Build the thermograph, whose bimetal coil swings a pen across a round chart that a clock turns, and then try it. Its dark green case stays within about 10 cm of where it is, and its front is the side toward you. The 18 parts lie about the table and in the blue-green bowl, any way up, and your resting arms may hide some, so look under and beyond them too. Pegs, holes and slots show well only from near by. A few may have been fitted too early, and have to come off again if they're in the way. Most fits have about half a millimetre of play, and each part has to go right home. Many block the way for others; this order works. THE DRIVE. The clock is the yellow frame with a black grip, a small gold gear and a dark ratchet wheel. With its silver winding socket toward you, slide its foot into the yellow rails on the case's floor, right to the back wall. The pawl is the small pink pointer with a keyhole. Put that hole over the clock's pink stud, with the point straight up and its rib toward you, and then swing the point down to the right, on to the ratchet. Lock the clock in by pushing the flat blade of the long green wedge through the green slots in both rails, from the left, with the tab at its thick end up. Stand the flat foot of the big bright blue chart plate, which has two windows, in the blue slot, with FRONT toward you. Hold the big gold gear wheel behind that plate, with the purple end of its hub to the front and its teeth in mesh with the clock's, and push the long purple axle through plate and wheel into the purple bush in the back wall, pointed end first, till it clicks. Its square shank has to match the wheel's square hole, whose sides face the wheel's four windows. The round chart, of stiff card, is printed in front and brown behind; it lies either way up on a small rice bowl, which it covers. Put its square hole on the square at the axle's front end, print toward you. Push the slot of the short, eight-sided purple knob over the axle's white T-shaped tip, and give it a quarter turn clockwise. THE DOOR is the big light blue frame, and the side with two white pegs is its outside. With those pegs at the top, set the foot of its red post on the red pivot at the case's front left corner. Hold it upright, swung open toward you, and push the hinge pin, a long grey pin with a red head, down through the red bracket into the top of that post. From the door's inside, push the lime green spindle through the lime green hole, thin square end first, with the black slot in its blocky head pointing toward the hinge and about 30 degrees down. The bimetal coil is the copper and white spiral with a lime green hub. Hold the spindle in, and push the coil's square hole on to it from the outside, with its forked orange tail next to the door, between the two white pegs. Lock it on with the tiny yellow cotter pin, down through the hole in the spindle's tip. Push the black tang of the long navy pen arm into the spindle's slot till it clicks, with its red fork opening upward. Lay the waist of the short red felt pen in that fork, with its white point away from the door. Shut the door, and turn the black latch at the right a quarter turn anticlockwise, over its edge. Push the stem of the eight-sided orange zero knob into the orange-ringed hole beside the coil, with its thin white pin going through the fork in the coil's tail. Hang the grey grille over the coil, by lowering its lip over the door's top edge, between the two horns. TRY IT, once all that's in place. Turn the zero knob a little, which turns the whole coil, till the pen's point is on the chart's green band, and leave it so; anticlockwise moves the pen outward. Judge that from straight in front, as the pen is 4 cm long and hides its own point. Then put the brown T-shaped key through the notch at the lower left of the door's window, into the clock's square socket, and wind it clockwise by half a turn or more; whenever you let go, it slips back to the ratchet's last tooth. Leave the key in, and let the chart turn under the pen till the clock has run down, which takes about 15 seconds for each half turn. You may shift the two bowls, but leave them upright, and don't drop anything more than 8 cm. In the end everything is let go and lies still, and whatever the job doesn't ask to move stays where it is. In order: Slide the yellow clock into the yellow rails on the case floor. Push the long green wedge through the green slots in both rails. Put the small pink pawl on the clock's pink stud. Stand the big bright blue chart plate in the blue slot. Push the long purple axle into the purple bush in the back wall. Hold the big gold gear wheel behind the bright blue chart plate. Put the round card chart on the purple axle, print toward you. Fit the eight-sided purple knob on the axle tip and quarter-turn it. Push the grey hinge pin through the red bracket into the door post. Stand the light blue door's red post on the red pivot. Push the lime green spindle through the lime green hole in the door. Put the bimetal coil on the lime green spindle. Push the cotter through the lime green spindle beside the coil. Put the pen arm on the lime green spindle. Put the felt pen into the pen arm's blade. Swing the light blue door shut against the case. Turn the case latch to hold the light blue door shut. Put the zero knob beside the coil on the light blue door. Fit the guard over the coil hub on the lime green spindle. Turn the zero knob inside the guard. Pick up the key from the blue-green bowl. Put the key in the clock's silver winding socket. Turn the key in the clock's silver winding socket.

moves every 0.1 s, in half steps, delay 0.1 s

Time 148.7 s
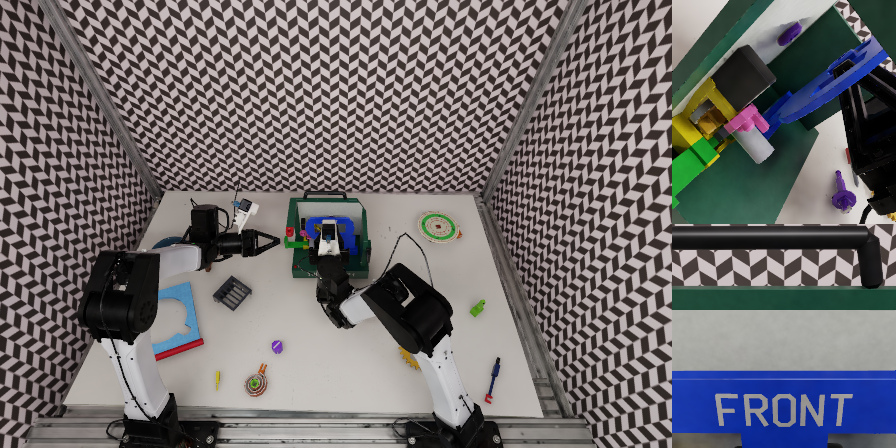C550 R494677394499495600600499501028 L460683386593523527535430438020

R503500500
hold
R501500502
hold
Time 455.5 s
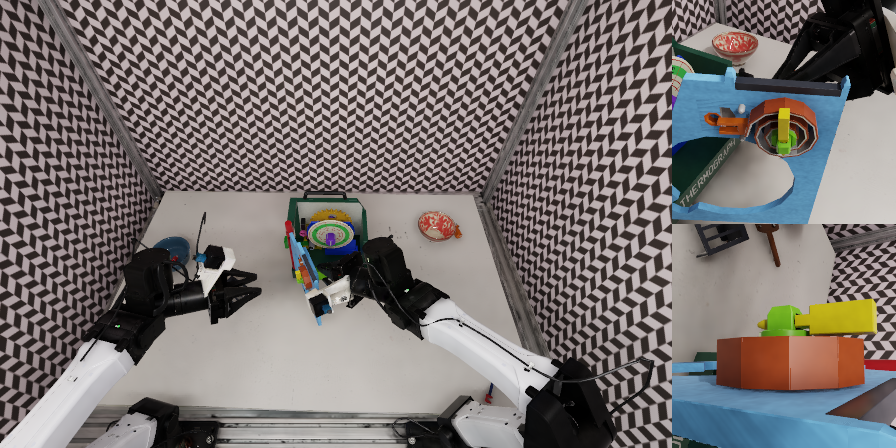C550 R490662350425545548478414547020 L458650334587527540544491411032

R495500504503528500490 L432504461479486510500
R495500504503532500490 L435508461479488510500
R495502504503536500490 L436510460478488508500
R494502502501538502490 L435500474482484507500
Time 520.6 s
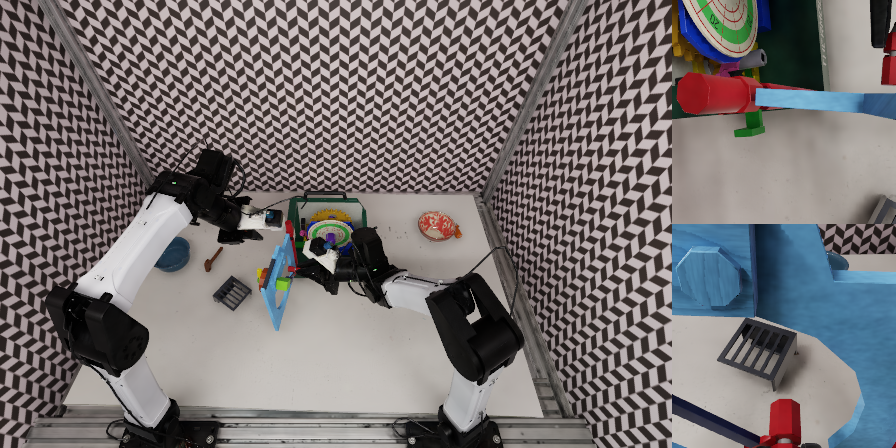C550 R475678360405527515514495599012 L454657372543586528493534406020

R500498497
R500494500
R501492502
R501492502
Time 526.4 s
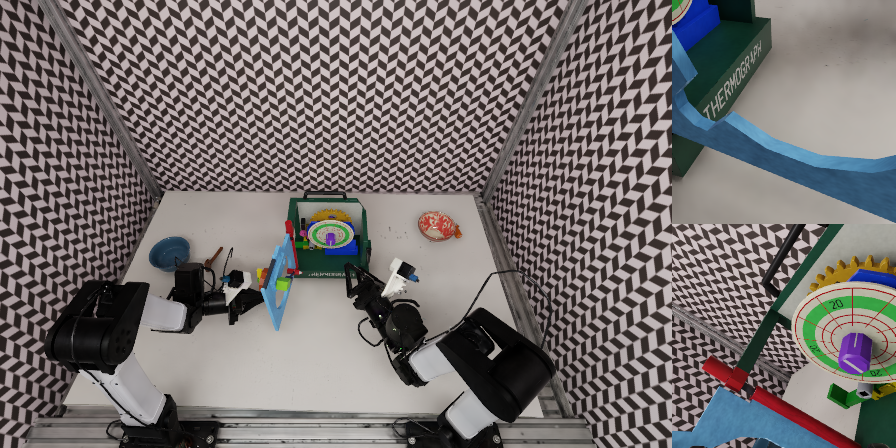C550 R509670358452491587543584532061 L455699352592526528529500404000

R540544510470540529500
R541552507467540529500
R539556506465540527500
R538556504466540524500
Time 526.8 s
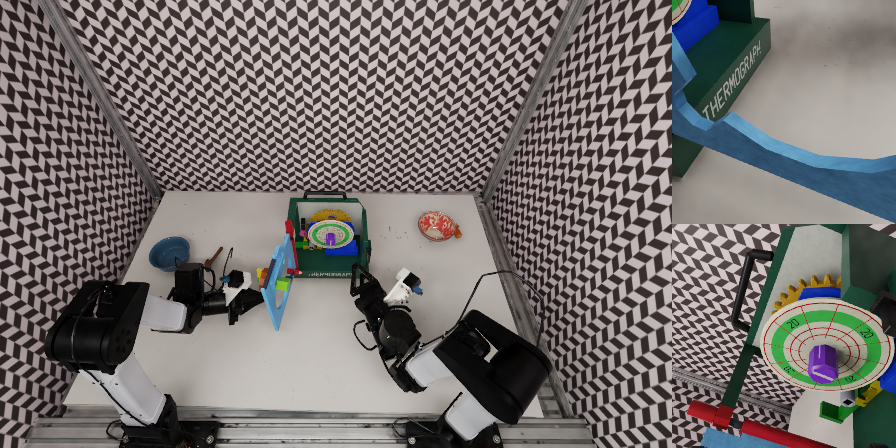C550 R512674358468496595532594514061 L455699352592526528529499404000

R538550504467538523500
R531534505478530517500
R526524506480530517500
R521520506480528520500
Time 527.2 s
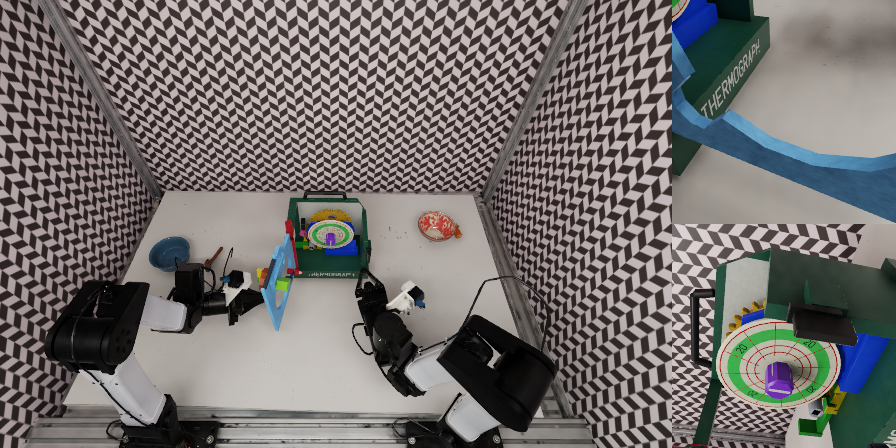C550 R517680358482507598521598497061 L455699352592526528529499404000

R520516504480530523500
R522518504480530523500
R520522504481526514500
R515516505485520510500
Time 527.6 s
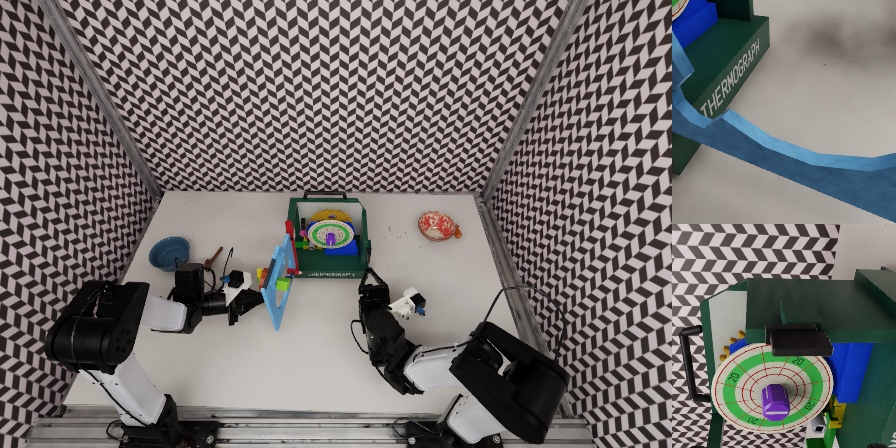C550 R519680358491513599506599487061 L455699352592526528529498404000

R510504505491516508500
R505500506494512505500
R502500506496510501500
R502500506497506497500
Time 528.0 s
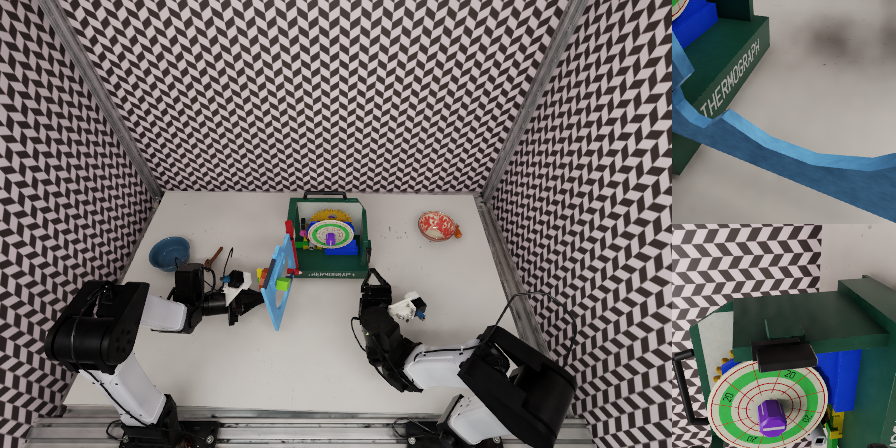C550 R520681358496518598499598482061 L455699352592526528529498404000

R501500504499506496500
R501498504499504496500
R500498506
R500498506
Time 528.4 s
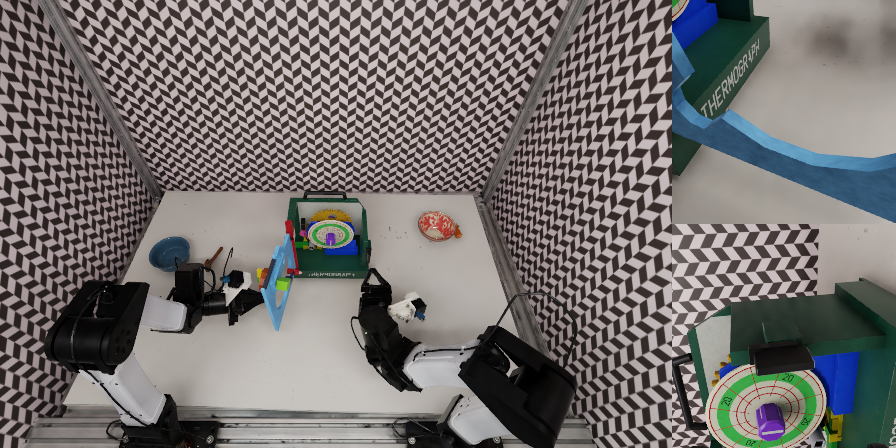C550 R520681358498518598499598482061 L455699352592526528529499404000

hold
hold
R502504499
hold
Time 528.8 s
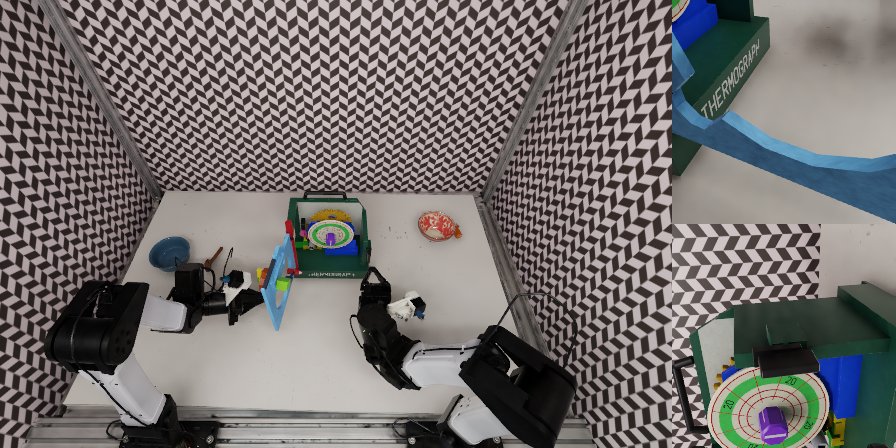C550 R520681358499518598499598482061 L455699352592526528529499404000

hold
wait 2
L511500509503498500500
L520500517504496499500
L528502523504494499500
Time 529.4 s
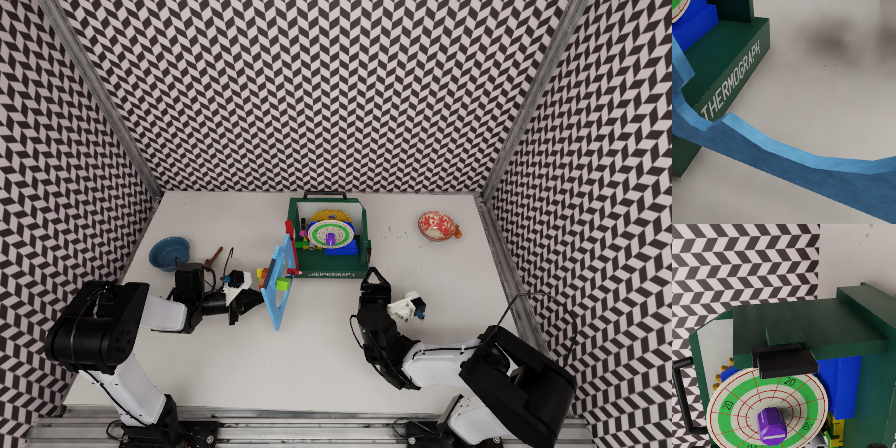C550 R520681358499519598500598481061 L456698352592526528529500404000

L529508525502492499500
L527512532500486500500
L524508537502480499500
L529506533502472499500
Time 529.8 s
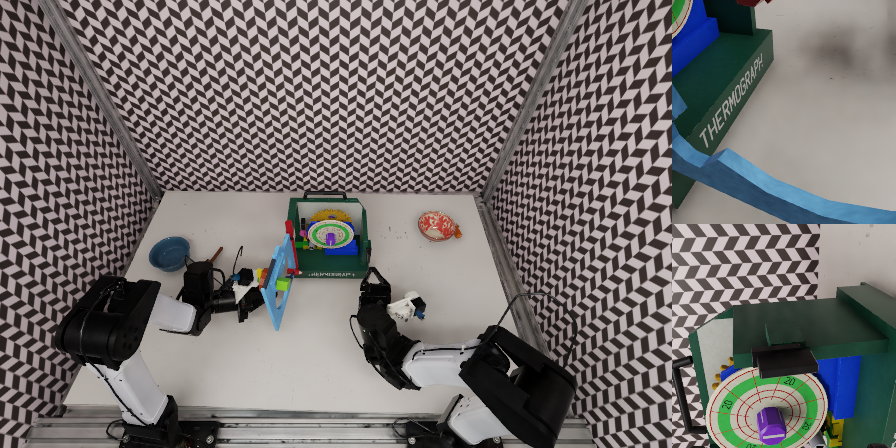C550 R520681358499519598500598481061 L461698354592525530531502405000

L534508527499466498500
L536514514496462498500
L535518510493460498500
L530518514493458498500
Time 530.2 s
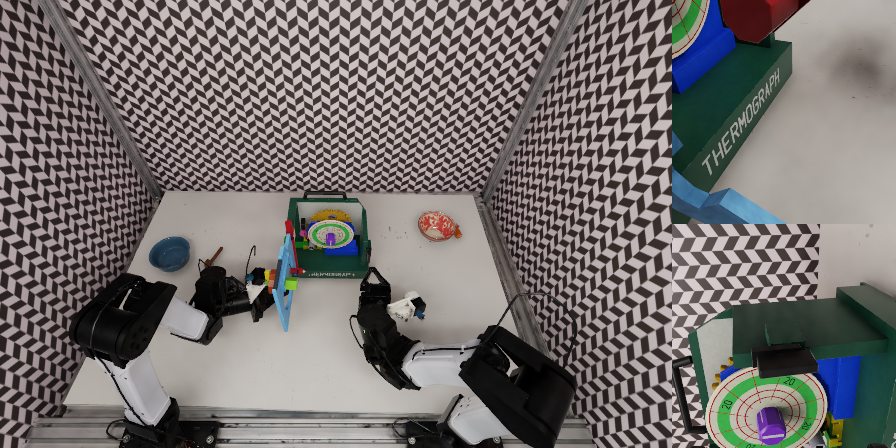C550 R520681358499519598500598481061 L469698356588525540541502409000

L528516520495456497500
L527516525496456498500
L525518526494456500500
L523516530494456500500
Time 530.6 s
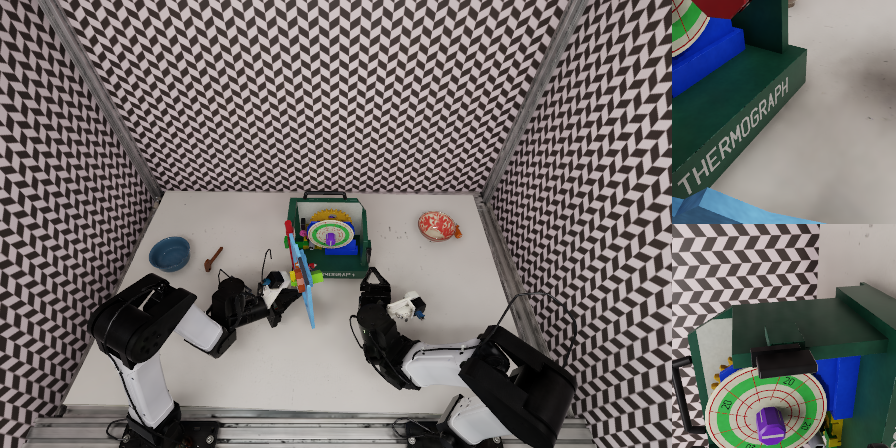C550 R520681358499519598500598481061 L477700356581526552554500416000

L523514536496456498500
L522512544499456498500
L519510547499456498500
L516510549499456498500
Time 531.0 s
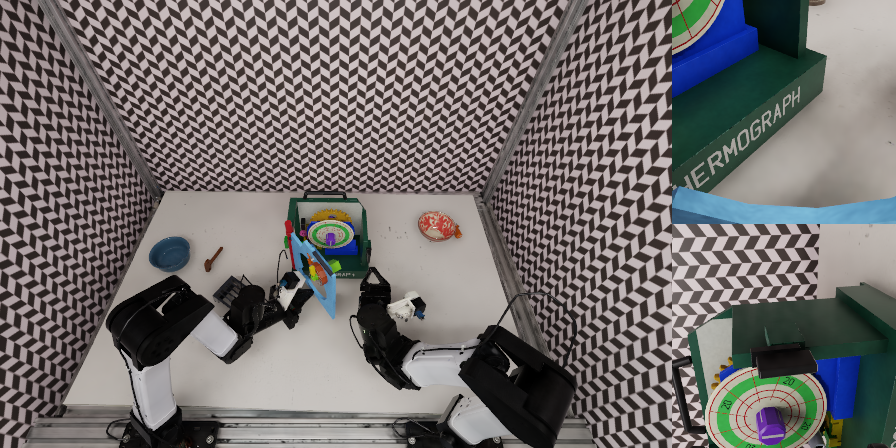C550 R520681358499519598500598481061 L484701358573527563566499424000

L515510551497456500500
L513518549496458501500
L511522549496460501500
L508524546497462503500
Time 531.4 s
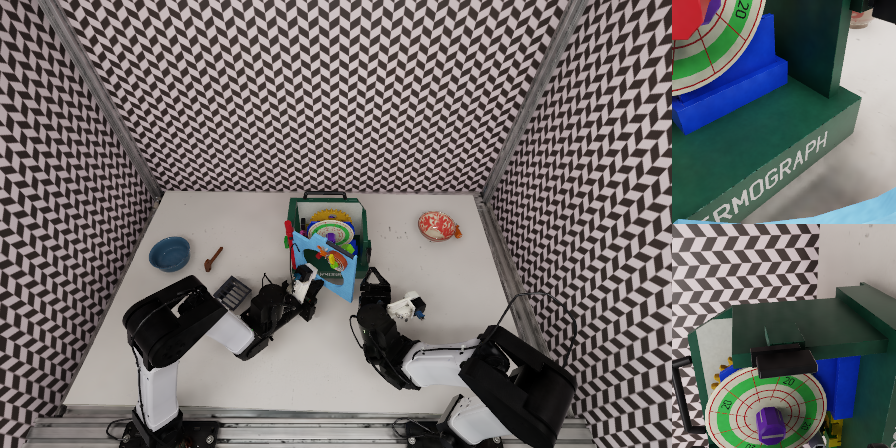C550 R520681358499519598500598481061 L490699365562525574577499436000

L507524544497466503500
L500522537497470503500
L495524534494474502500
L489528530494476502500
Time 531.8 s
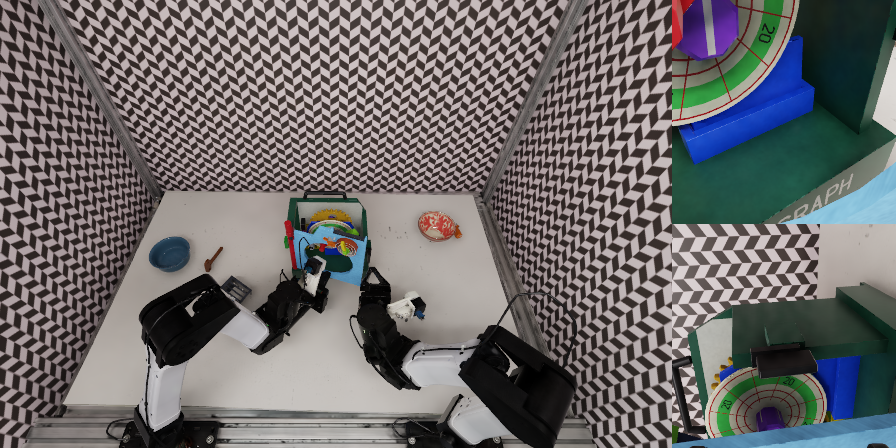C550 R520681358499519598500598481061 L494698371552524582584499446000

L491530529494476502500
L494528526495478504500
L496526522497482503500
L496524517497486503500
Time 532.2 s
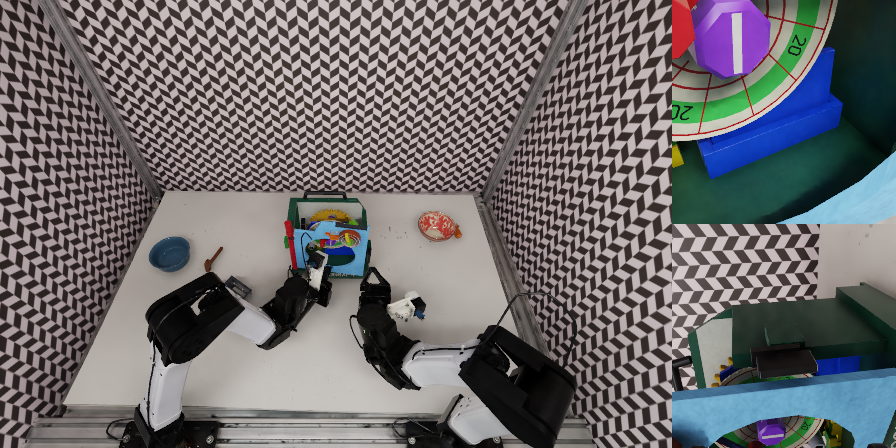C550 R520681358499519598500598481061 L494698375545524586589499454000

L493522517498486501500
L493520517498488501500
L493520514498490501500
L491518513498490501500
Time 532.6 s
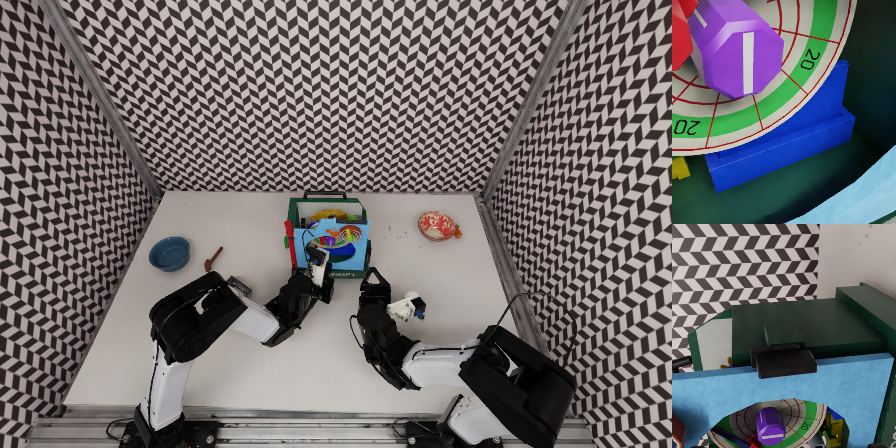C550 R520681358499519598500598481061 L495698377542524588590499457000

L486520515498490501500
L488520513498490501500
L489522509498492501500
L492524507497494503500
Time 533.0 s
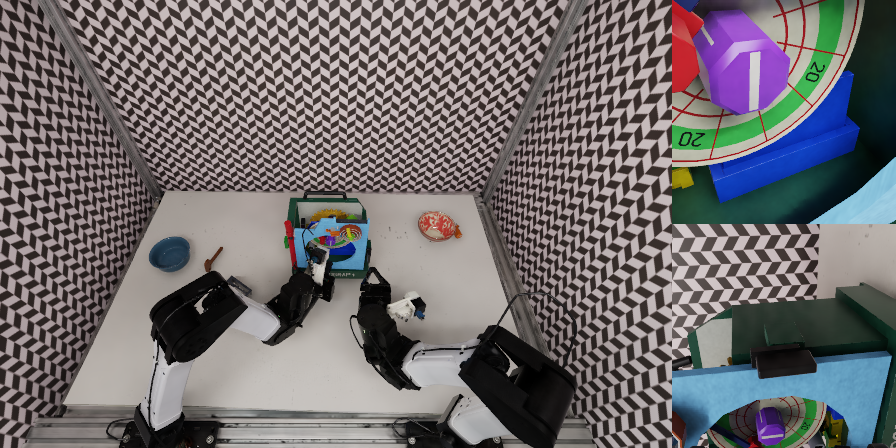C550 R520681358499519598500598481061 L495697378541523588591499459000

L491526505497494503500
L491526505497494503500
L491524505498494501500
L493524504
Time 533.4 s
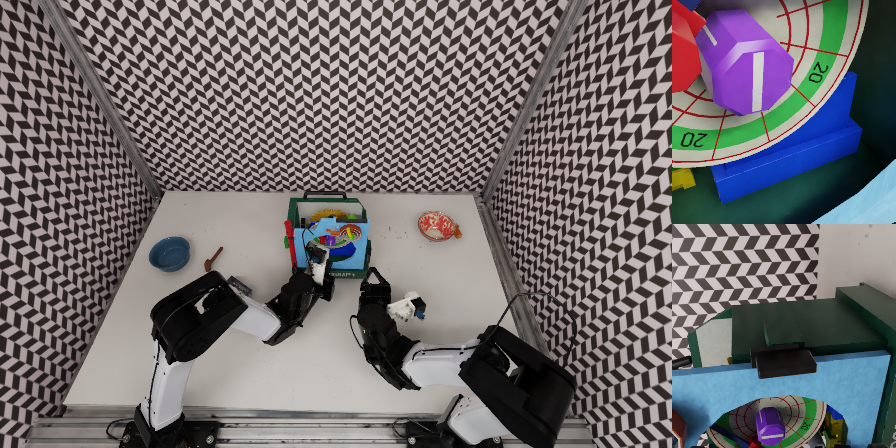C550 R520681358499519598500598481061 L495697379540522589591499459000

L493522501
L493522498495498504500
L493522498494498505500
L493522498494498505500
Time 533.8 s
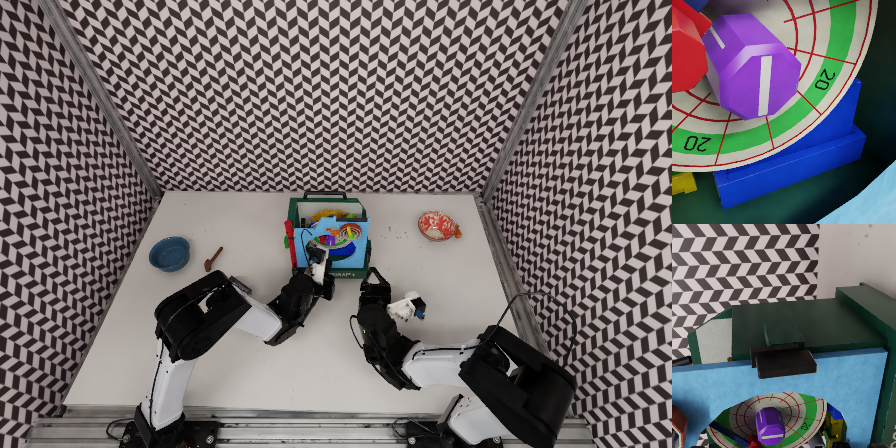C550 R520681358499519598500598481061 L495697379539520590592497460000

L493522498494498505500
L493522498494498505500
L493522498495500507500
R493492525514498504500 L493520498495500507500
R487482549526496509500 L493520498494500508500
R490492559526496506500 L495522497494500508500
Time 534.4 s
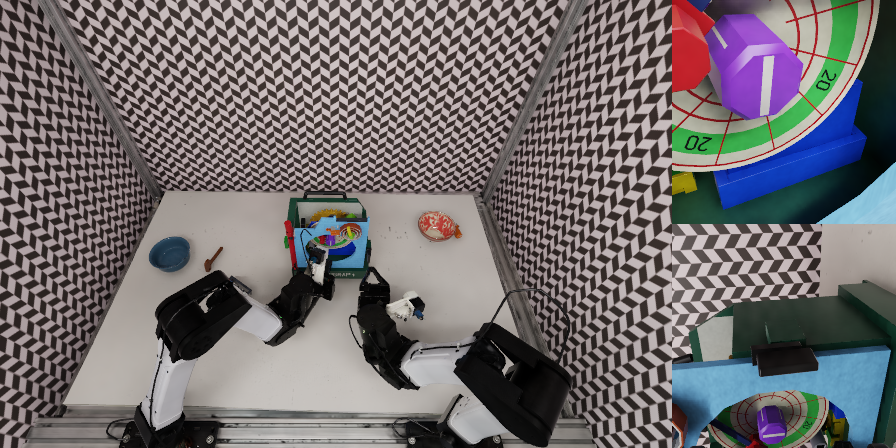C550 R519682360498517598501599483061 L495697379539520590592497461000

R497484561526498506500 L493522498494500508500
R491466545523498509500 L493520498494500508500
R490462540521498509500 L495520497494500508500
R493468538518498508500 L493520498494500508500
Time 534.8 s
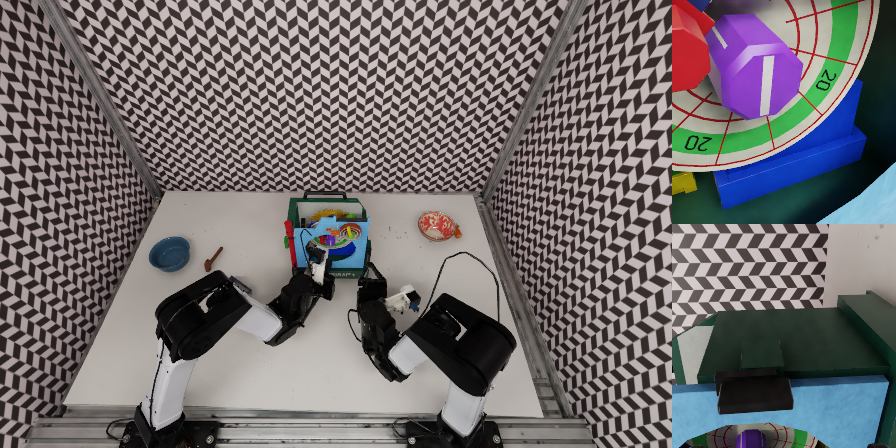C550 R519686366498511599502599489061 L495697379539520590592497461000

R499478533512500505500 L495518497495500507500
R499486533510500502500 L494518500495500507500
R498484531511500504500 L494518500495500507500
R498486534510500502500 L496518498495500507500
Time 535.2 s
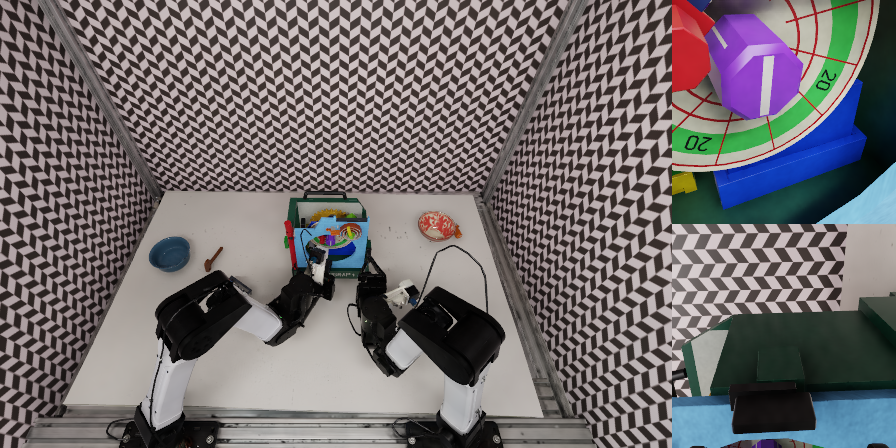C550 R519685370498506600500600494061 L495697379539520590592497461000

R498488525508500501500 L496518498495500507500
R498484523508500501500 L494518500495500507500
R500486524510500502500 L494518500495500507500
R501490528507502502500 L496518498494500505500
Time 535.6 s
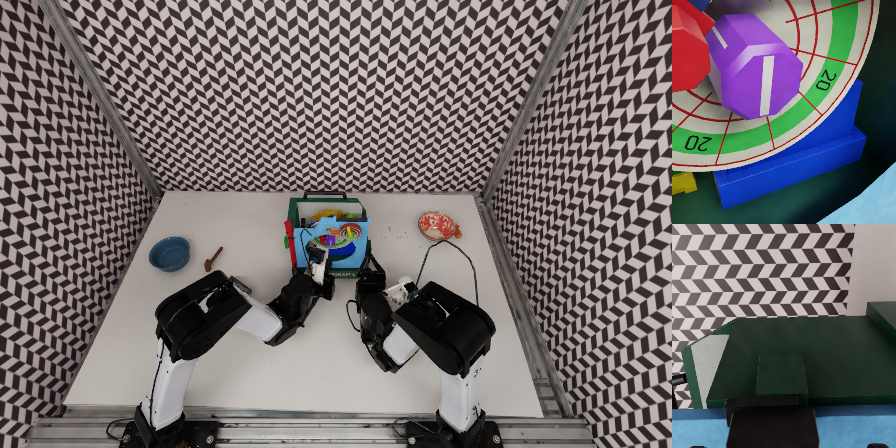C550 R519685373498504600501600496061 L495697379539520590592497461000

R501492528507502502500 L496518498494500505500
R500488521507500502500 L494518500495500507500
R500488516507500502500 L494518500495500507500
R500488513 L496518498495500507500
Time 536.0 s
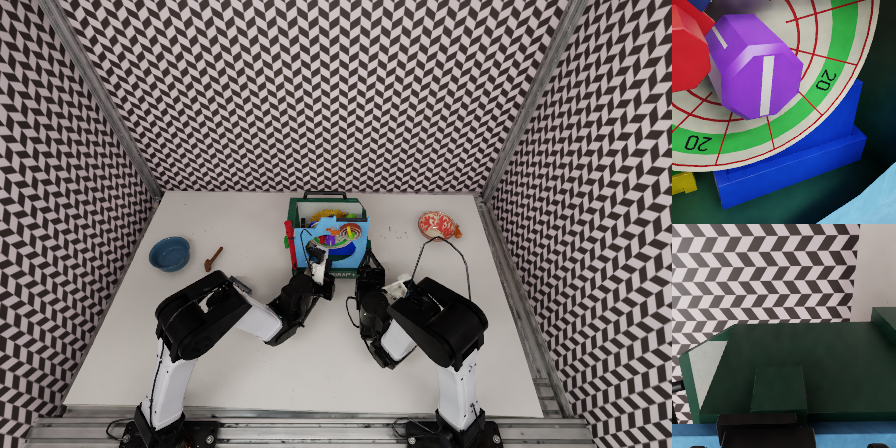C550 R519686375499503600500600497061 L495697379539520590592497461000

R500488513 L496518498495500507500
R500490513 L494518500495500507500
R500490513 L494518500495500507500
R501492510 L496516498495500507500
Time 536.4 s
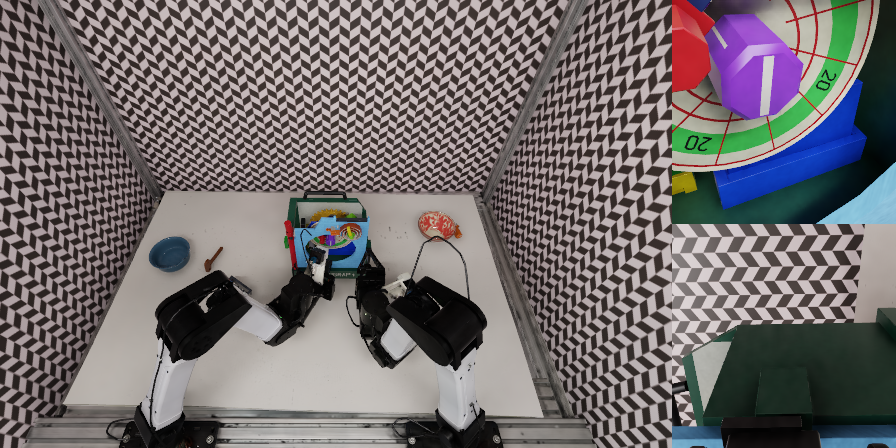C550 R519685376499501600500600499061 L495697379539520590592497461000

R501496504 L496518498494500505500
L496518498494500505500
L494518500495500507500
L494518500495500507500
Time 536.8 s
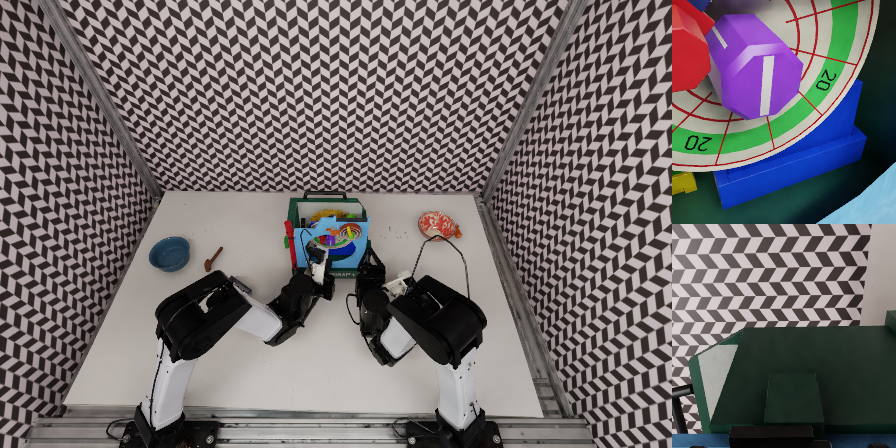C550 R519684377499500600500600500061 L495697379539520590592497461000

R500500500499500498460 L494518500495500507500
R500500500500500500460 L496518498495500507500
R500500500500500500460 L494518500495500507500
R500500500500500500464 L494518500495500507500
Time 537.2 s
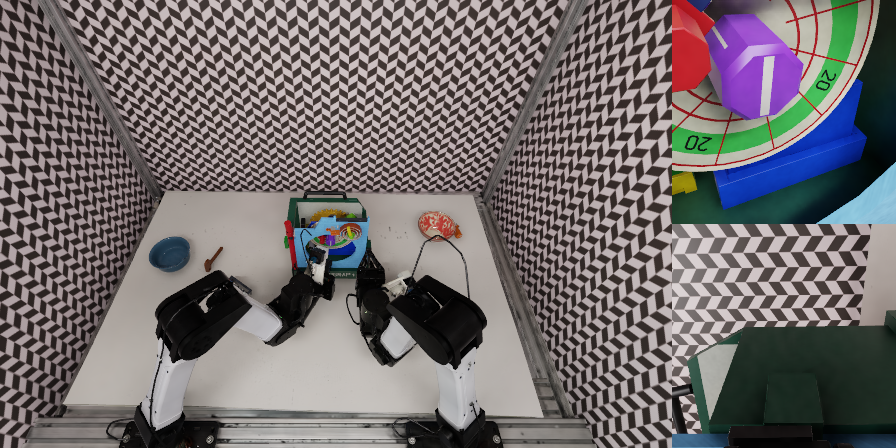C550 R519684377499500600500600500036 L495697379539520590592497461000

R500500500500500500464 L496518498495500507500
R500500500500500500464 L496518498494500505500
L494518500494500505500
L495518497495500507500
L496518498495500507500
L494518500495500507500
L493518498495500507500
L496518498495500507500
L496518498495500507500
L494518500495500507500
R500500500500500484490 L494518500495500507500
R498500501499500469490 L496518498494500505500
R497500500500500455490 L496518498494500505500
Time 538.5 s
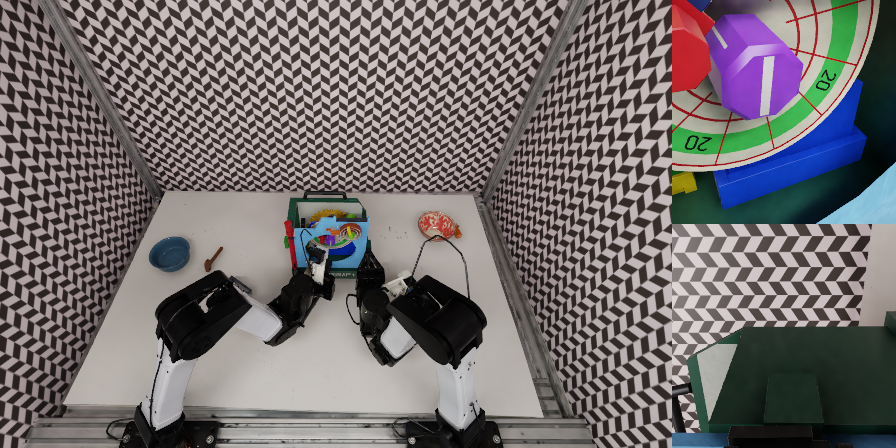C550 R519684377499500600503600500036 L495697379539520590592497461000

R497500500501500449490 L494518500495500507500
R497500500501500446490 L496518498495500507500
R497500500500500445490 L496518498495500507500
R497500500501500443490 L496518498495500507500
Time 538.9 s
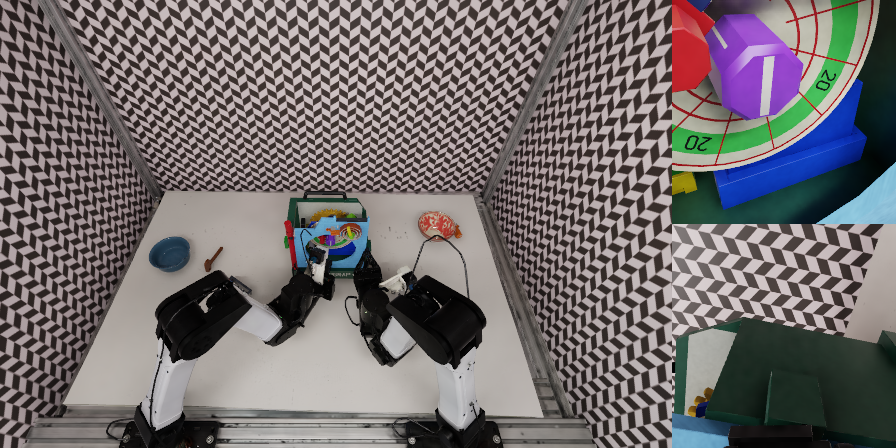C550 R519685377499500600526597500036 L495697379539520590592497461000

R497500500501500443490 L495518497495500507500
R496500501501500443490 L494518500495500507500
R496500501501500443490 L494518500495500507500
R494500500501500443490 L496518498495500507500
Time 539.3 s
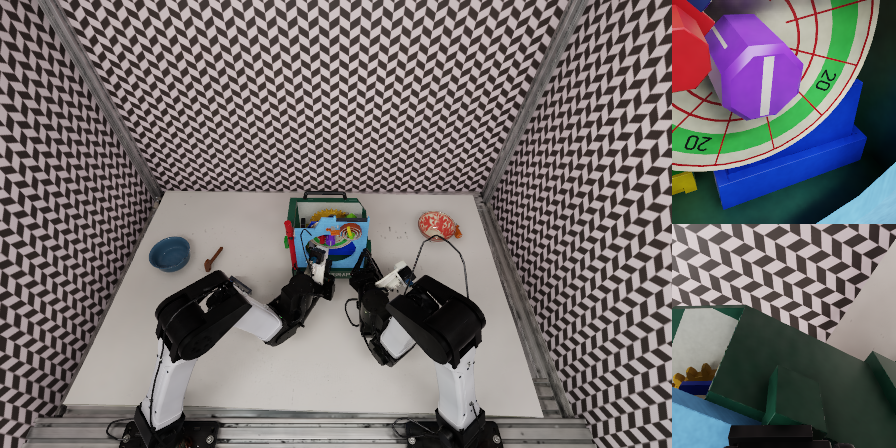C550 R519685377499500600551586500036 L495697379539520590592497461000

R494500500501498443490 L496518498494500505500
R494500500501498443490 L496518498494500505500
R494500500503498445490 L494518500495500507500
R494500500503498445490 L496518498495500507500
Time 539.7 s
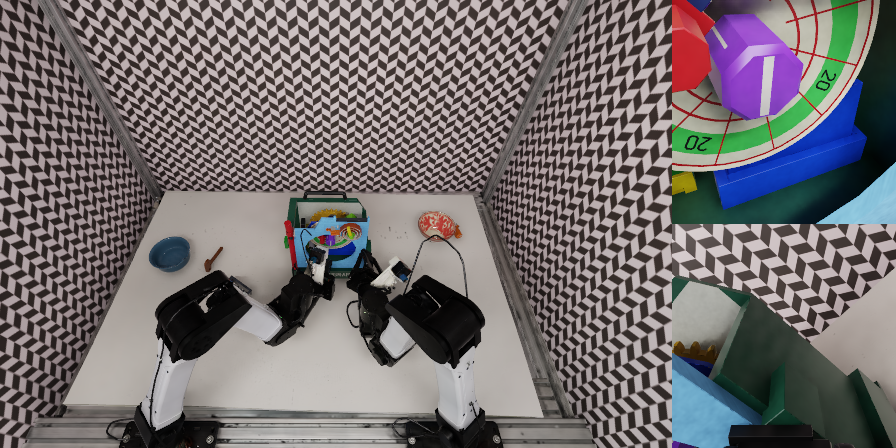C550 R519685377499501600572569501036 L495697379539520590592497461000

R494500500503498445490 L496518498495500507500
R494500500503498445490 L494518500495500507500
R494500500501498446490 L495518497495500507500
R494500500501496446490 L495518497495500507500
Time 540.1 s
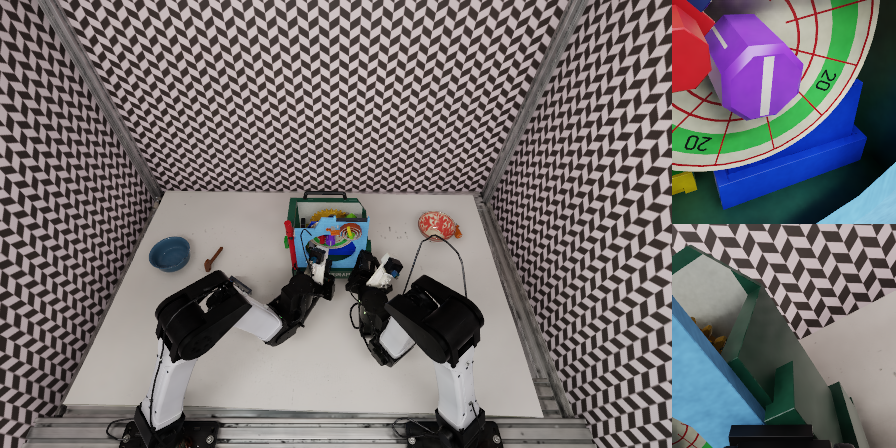C550 R519686377499501600588547501036 L495697379539520590592497461000

R493500501501496446490 L494518500495500507500
R493500501501496443490 L494518500495500507500
R493500501501496443490 L496516498495500507500
R492502499501496443490 L496518498494500505500
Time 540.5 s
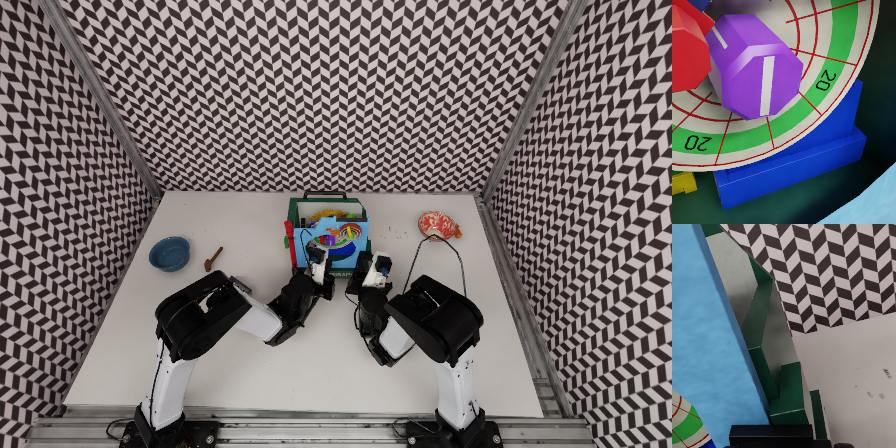C550 R519686377499501600598522501036 L495697379539520590592497461000

R492502499501496446490 L493518498494500505500
R492500499501496462490 L495518497495500507500
R492500499500496476490 L496518498495500507500
R492500499501496489490 L496518498495500507500
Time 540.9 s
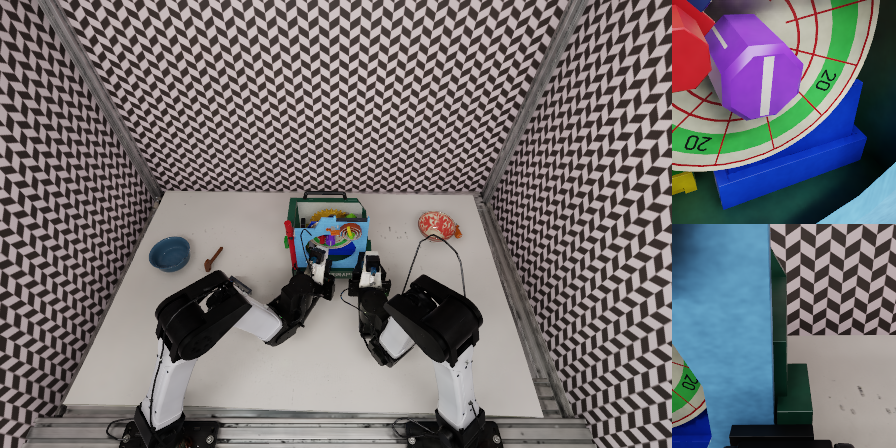C550 R519686377499501600600500501036 L495697379539520590592497461000

R500500500500500500490 L494518500495500507500
L494518500495500507500
L495518497495500507500
L496518498495500507500
R500500500500500500518 L494518500495500507500
R500500500500500500518 L494518500494500505500
R500500500500500500517 L496518498494500505500
L496518498495500507500
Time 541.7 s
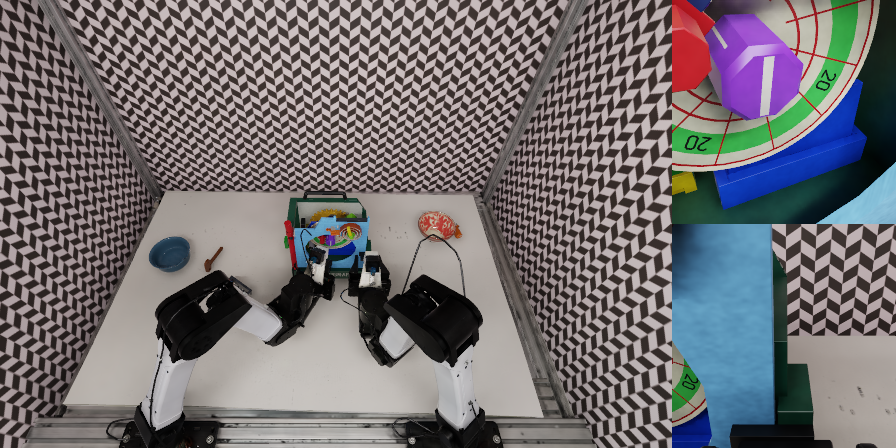C550 R519686377499501600600499501053 L495697379539520590592497461000

L496518498495500507500
L494518500495500507500
L493518498495500507500
L495518497495500507500
L496518498495500507500
L494518500495500507500
L494518500495500507500
L495518497495500507500
L496518498494500505500
L496518498494500505500
R490514479491492492494 L482510476495496504500
R477528459481486484494 L469502455496494501500
R494498463481478487500 L452512433485488505500
R509458477488472495500 L444510427480486504500
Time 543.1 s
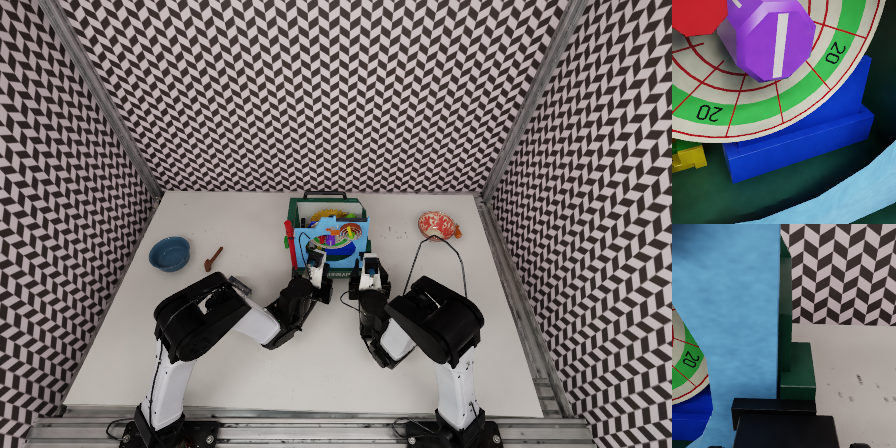C550 R518689374496506600600495504048 L491702375536527590593499463000

R516444491496476501500 L472458450494488490500
R538472501490480498500 L477420459499486480540
R551514501482478492500 L469414455496482480540
R564526503478478490500 L460422447491480481540
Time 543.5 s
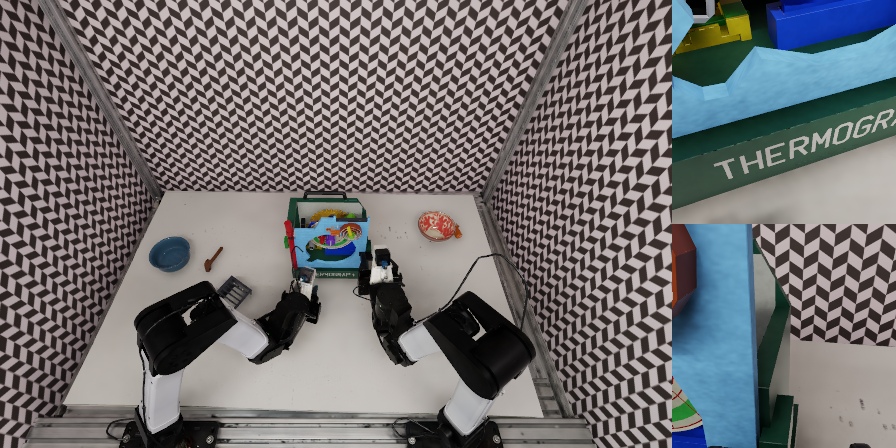C550 R523679375487506599599497513048 L482707365527541587595502470026

R565518502482478492500 L460420447490478479540
R558512500483474493500 L458428449490478479540
R560512499483474493500 L456434446487478482528
R533514492486478493500 L467448459491484484513
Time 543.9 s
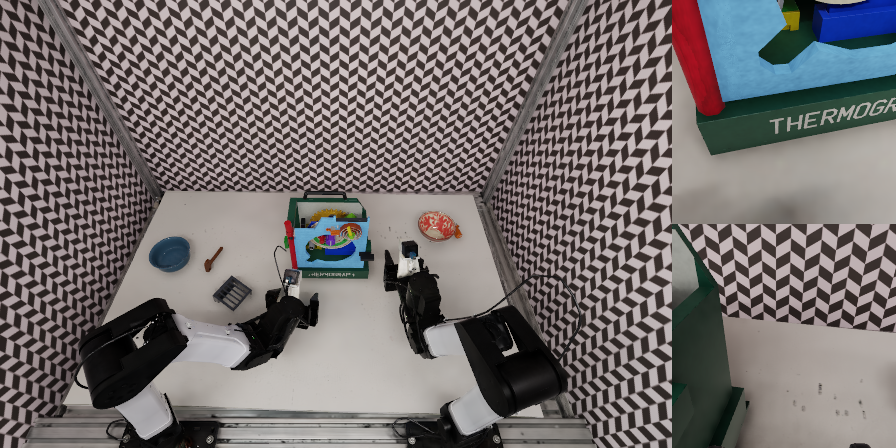C550 R539680378484514598599497516048 L475699356519547586598496480085

R529514494488478492500 L471448464493484482505
R533510498488476492500 L474448464491484481500
R561500506491480492500 L473434460490484477500
R542488506495484494500 L485432473497486476500
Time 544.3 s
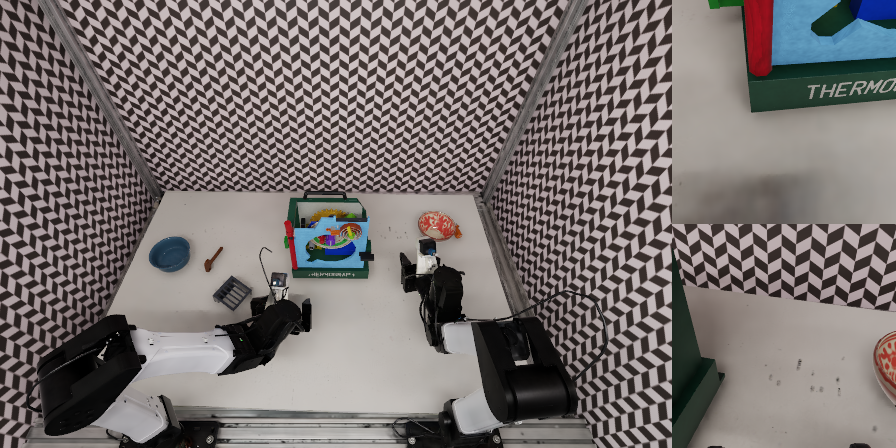C550 R550683379480522595598497522048 L469696349513555583599494489093

R532484507498480494500 L490434485499486474500
R536488505496480493500 L492438491497486476500
R560488511493484492500 L491436492495484473500
R545492509496486493500 L497432497499488472500
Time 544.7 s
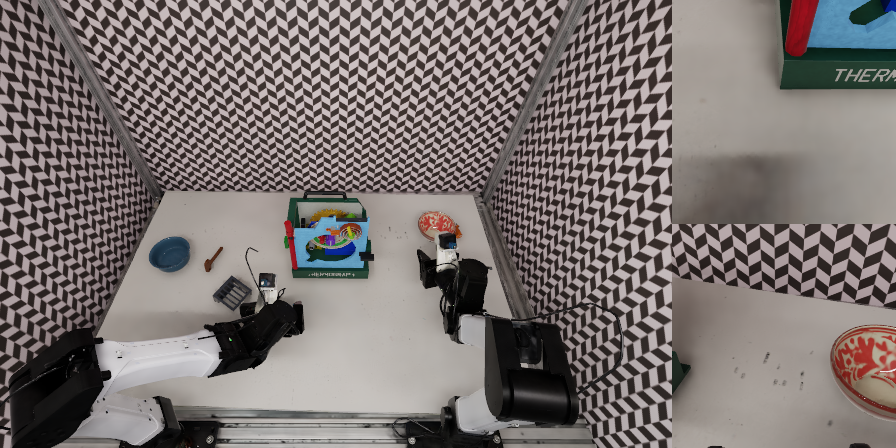C550 R561682381477525594597497524048 L465693345508560579599490497093

R539500508492484494500 L497438503498488473500
R545514506486484493500 L494450505493486474500
R562512510486488493500 L491452508491484474500
R542508506490490495500 L499452508496490474500
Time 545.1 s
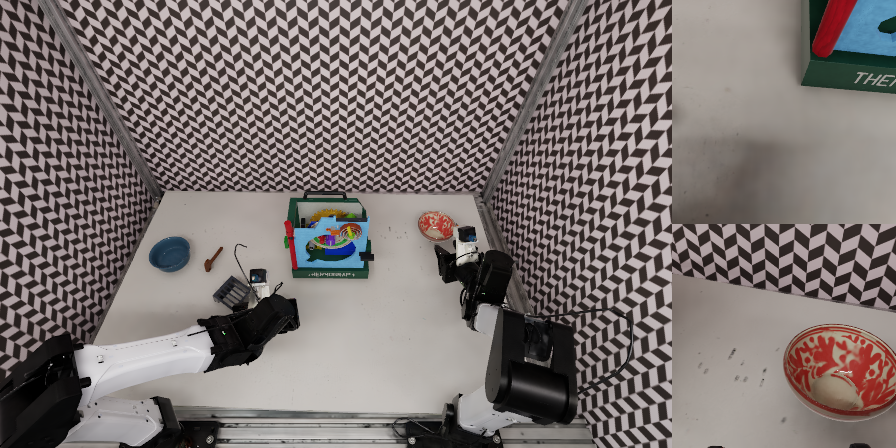C550 R572681384476529593596495526048 L461690345504565576599487506093

R535518507486490496500 L499456508496490474500
R540526513482490494500 L496458511495488473500
R559526523479494494500 L493454514491486471500
R565536529475498493500 L492454518489484469500
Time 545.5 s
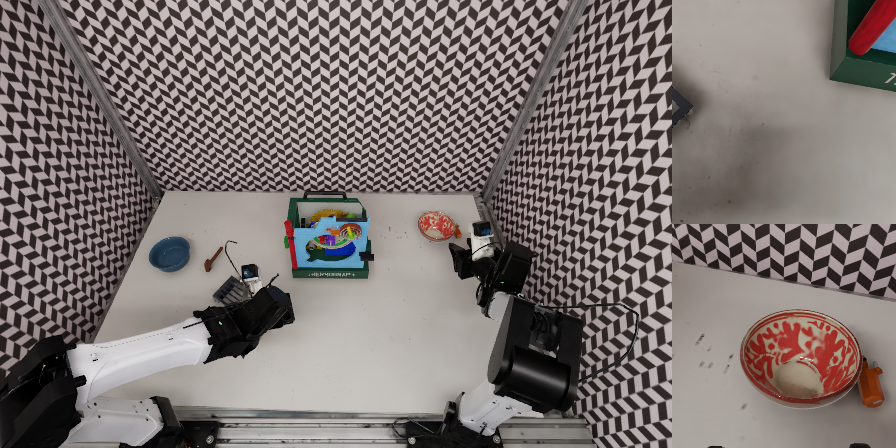C550 R582682387476535591596496527048 L457690345500571571598485516093

R552550532471498494500 L490458516488482471500
R537558531468498496500 L492462515488484474500
R527570535463500497500 L491468513486484475500
R521576537459502496500 L489472515485482476500
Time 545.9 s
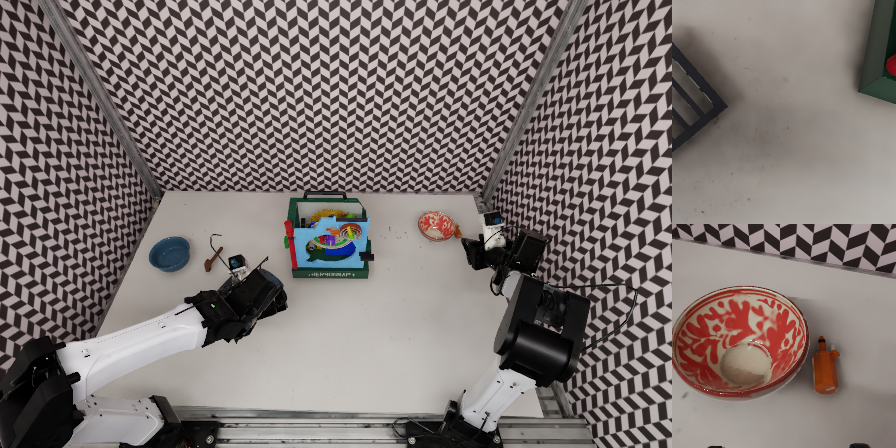C550 R592688394478546586596497526048 L452688347497578563594481528093

R514574535461502494500 L491474513486484478500
R510574539462502493500 L489474515485482476500
R504572544464500495500 L485474516483482478500
R501564541469498495500 L487474516486482478500
